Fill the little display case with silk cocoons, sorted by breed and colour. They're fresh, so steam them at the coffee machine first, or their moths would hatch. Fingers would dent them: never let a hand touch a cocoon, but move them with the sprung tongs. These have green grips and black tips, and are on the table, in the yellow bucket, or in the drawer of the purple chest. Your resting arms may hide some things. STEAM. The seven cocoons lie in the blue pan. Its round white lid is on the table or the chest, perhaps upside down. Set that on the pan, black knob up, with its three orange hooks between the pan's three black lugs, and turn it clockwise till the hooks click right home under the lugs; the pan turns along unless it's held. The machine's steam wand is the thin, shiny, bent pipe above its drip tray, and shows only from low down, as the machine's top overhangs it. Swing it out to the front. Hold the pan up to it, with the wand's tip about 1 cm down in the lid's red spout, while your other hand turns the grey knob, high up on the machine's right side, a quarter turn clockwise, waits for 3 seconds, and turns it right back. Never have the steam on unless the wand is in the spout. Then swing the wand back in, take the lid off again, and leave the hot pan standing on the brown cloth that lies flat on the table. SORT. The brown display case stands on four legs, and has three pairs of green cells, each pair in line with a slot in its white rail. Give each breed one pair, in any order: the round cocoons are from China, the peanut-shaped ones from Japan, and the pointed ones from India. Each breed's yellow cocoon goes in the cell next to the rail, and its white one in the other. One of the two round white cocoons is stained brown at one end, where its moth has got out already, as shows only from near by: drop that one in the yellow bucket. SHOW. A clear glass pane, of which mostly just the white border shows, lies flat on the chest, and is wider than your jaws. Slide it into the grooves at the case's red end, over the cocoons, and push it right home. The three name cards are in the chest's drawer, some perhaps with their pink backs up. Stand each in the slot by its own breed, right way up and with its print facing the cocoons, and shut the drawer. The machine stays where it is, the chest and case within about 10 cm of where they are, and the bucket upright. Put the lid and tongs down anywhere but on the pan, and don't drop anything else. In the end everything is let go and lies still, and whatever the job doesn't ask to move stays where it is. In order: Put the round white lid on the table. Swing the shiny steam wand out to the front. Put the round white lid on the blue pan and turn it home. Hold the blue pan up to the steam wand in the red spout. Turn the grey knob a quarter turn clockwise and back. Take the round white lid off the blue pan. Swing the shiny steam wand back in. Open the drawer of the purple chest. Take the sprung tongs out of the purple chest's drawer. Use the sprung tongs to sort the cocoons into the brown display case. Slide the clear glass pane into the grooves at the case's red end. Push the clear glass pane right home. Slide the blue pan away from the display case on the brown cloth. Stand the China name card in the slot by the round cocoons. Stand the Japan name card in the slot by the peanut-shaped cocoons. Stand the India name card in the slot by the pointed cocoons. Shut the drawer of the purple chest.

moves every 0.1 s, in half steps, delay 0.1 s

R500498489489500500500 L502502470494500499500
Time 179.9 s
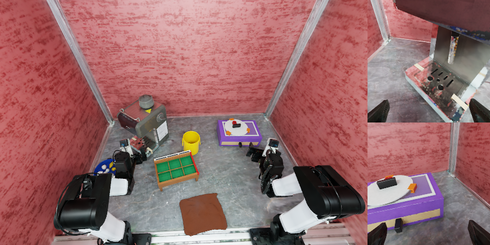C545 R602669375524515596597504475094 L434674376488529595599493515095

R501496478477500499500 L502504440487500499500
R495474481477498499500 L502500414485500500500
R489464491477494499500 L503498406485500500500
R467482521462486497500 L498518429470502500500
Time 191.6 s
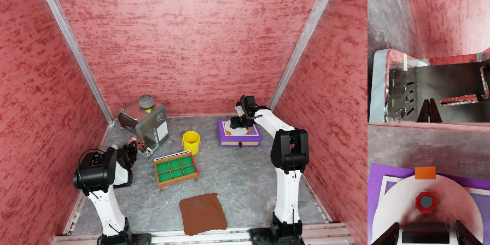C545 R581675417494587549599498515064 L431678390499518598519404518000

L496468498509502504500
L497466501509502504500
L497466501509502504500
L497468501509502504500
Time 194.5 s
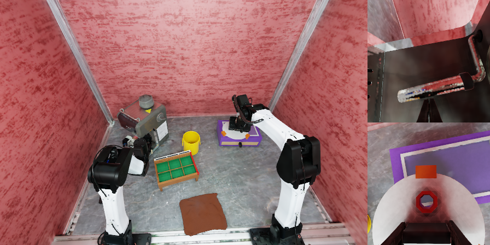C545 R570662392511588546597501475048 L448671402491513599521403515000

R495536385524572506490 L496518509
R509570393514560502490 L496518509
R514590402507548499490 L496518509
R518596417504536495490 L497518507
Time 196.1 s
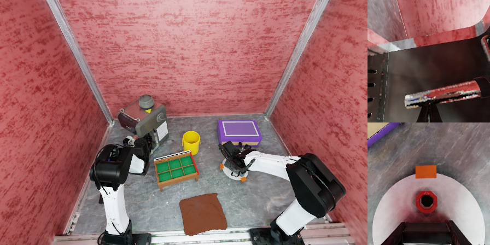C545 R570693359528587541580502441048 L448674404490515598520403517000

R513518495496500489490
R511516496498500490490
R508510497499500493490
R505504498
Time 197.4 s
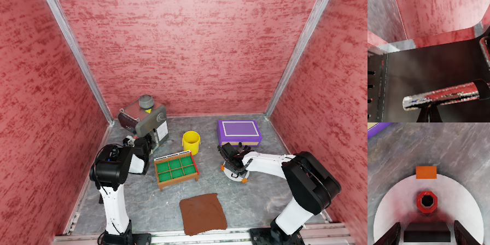C545 R572696358533585540580498440060 L446673404489514598519403516000

R506476487493500497500 L482504506502504501500
R512452477487500494500 L484508506499506502500
R504420491494500499500 L480506502501514503500
R492394509507500505500 L475504498501520503500
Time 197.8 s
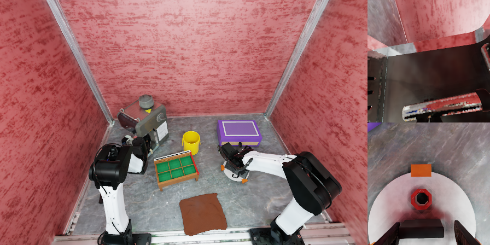C545 R573692356535586537580493440060 L446674405493515599519403516000

R484420506494474508500 L469502496501526503500
R483460493475448507500 L469502491500532504500
R485496485464416508500 L477504488500536504500
R481508489462394512500 L484506487500540504500
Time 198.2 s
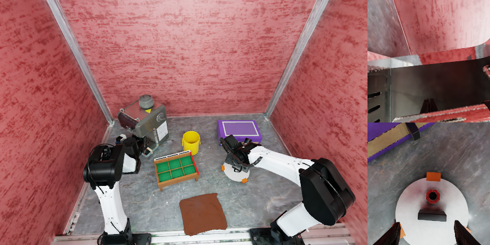C545 R571684358526589538589493456060 L438673405503515599521403514000

R478502495473384517500 L487506490498540504500
R474500495482378521500 L487508494498538504500
R472496494495376522500 L482504501501530503500
R473490497505376524500 L475500507501524503500
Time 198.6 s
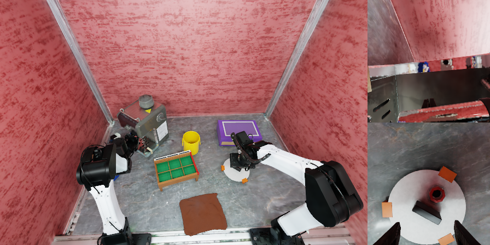C545 R572686357502595531600496506060 L432674405517514598522403510000

R476484496518378525500 L486500503501516503500
R477480497527378524500 L496502500501512503500
R485480494532386522500 L504504495499508502500
R490482493537394520500 L506504496499506502500
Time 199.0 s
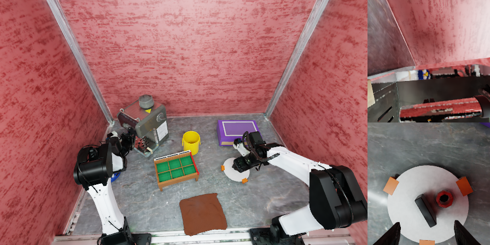C545 R574687355479593529584502555060 L429673405521514597523403509000

R497488492531422518500 L505502498
R499492491524444515500 L505502498
R491486496518464514500 L503502497
R486482503514476513500
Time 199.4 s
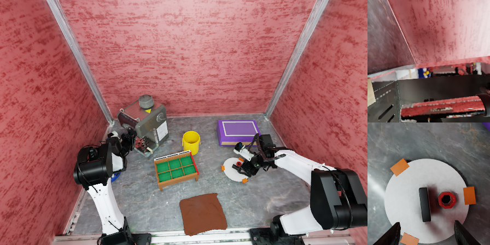C545 R577688353467590529564499577060 L430674405522514596523403509000

R483480504512486514500
R484480502508490512500
R485482500505494513500
R487482501505496513500
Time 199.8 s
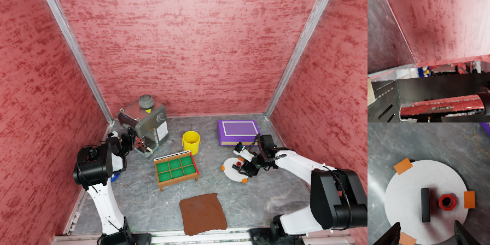C545 R576688353465589530560497580060 L430674405523514596524403508000

R489484500504496511500
R491490501503498508500
R494496499
hold
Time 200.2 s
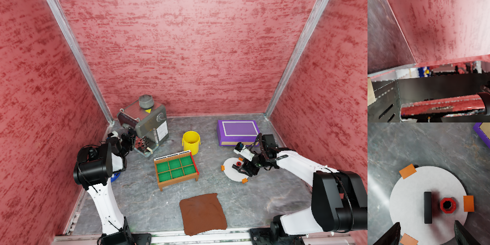C545 R575686354461586531559498580060 L430674405523514596524403509000

hold
hold
hold
hold
R503502499500500500469 L506498492502500501534
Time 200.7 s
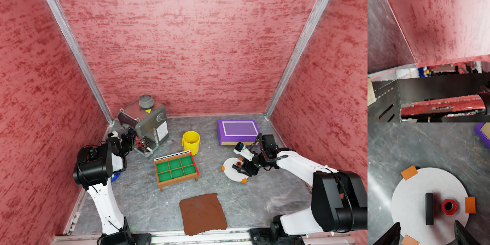C545 R574686354460586531559498581060 L430674405523514596524403509000

R503500499498500499469 L512496481504500502534
R500500500498500499483 L508494447502504501522
L502486420502506501500
R494510513503500499500 L487468403506506507500
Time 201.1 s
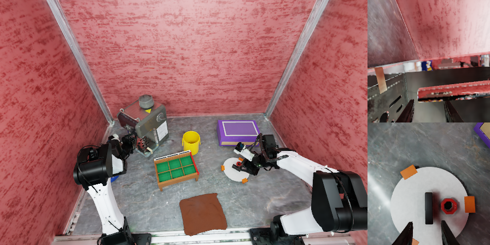C545 R575686354460586531560498580030 L431678400524518596523403512033

R490520524506502501500 L476444405513504514500
R486532529506502501500 L455464407509508550500
R483544523 L440498407499512578500
R481548514498500499500 L427518390490516600500
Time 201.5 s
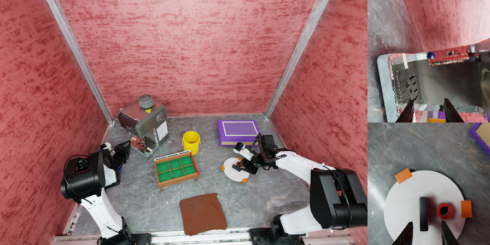C545 R574689356460585533560497580030 L422675383520521596537408513033

R482548507496500500500 L424532372484520608500
R487536505 L441534353480526607500
R492524503 L455536346478528602500
R497512503 L478540343475530594500
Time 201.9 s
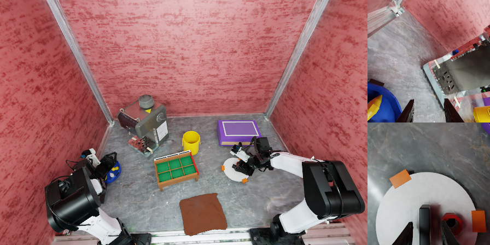C545 R572694357459585532559498580030 L405677362506536593579441518033

R497510501 L494544343474532587500
R496512498 L509548352471530572500
R497512497 L521554359469528561500
R499510497 L532558374469522548500
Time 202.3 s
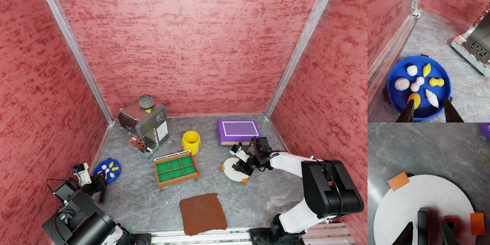C545 R571694358459585533560498580030 L398681340495547588595477518033

R501510494 L536562387467518536500
R503510493 L538552416473512521500
R503510493 L532542440480508511500
R503510493 L528528466488506503500
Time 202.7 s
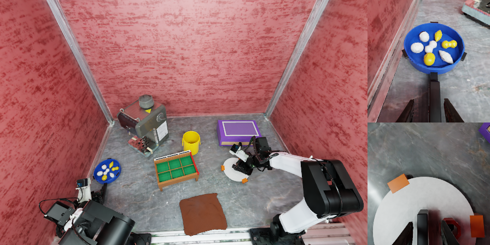C545 R571694358459585534560497580030 L400689322487558580599499517033

R503510493 L523518482494504499500
R503508493 L519510491
R503508493 L518506494
R503508493 L515504496
